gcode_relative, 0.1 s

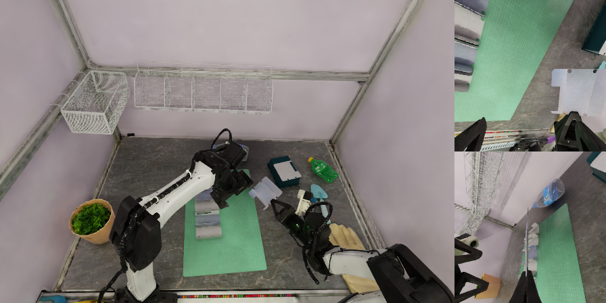R 329 -96 146, 79 59 -17, 18 -48 -86, 1. L 323 43 184, 18 -38 -91, 56 -72 41, 92. Camera -95 85 881, 66 1 -75, 7 -100 6

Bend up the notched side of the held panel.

T1 G91 G1 X-2.7 Y1.4 Z-0.5 A-0.4 B-0.1 C0.4 S0.0
T2 G91 G1 X4.0 Y-3.8 Z0.2 A-0.8 B-0.1 C0.2 S92.4
